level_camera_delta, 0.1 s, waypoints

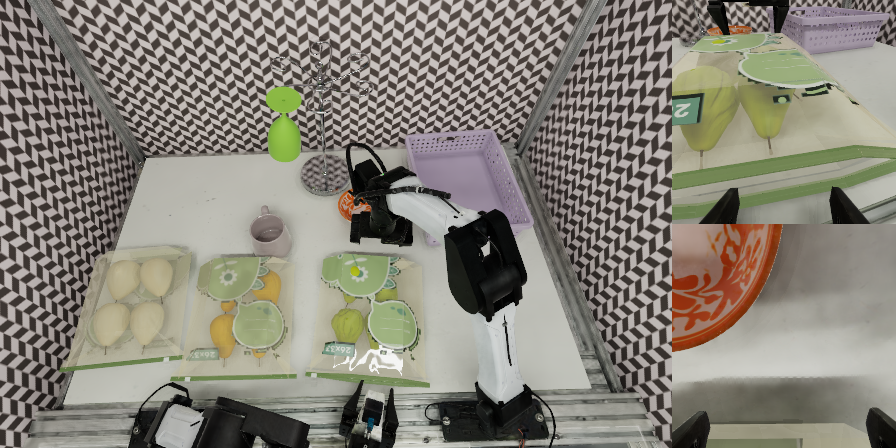R 89 806 480, 1 99 10, 100 0 -9, 94. L 61 826 144, 27 20 94, 96 -1 -27, 57. Camera 861, -2 83 55, 100 2 0

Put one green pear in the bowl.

R492500477499500500500 L504502541499500499497
